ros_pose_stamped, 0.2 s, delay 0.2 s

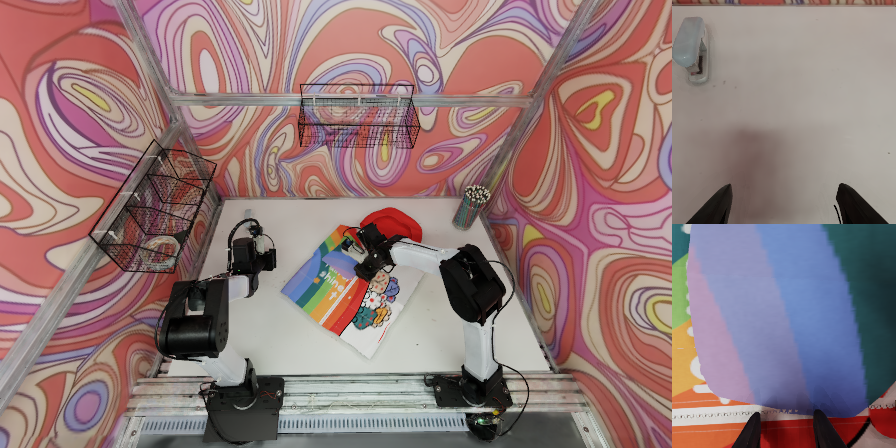R 363 -31 28, 22 27 -94, 77 -64 0, 31. L 419 306 78, 82 -6 -57, -6 -100 2, 62. Camera -126 66 878, 64 -1 -77, -1 -100 0
right_pose: {position: {x: 0.3632, y: -0.0313, z: 0.0278}, orientation: {x: -0.892, y: -0.416, z: -0.158, w: 0.075}}
right_gripper: {position: 0.0310}
left_pose: {position: {x: 0.4193, y: 0.3064, z: 0.0778}, orientation: {x: 0.885, y: -0.021, z: 0.465, w: 0.024}}
left_gripper: {position: 0.0619}

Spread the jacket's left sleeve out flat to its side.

right_pose: {position: {x: 0.3631, y: -0.0313, z: 0.0269}, orientation: {x: -0.892, y: -0.416, z: -0.158, w: 0.075}}
right_gripper: {position: 0.0307}
left_pose: {position: {x: 0.3739, y: 0.2519, z: 0.1108}, orientation: {x: 0.860, y: -0.091, z: 0.498, w: 0.056}}
left_gripper: {position: 0.0668}
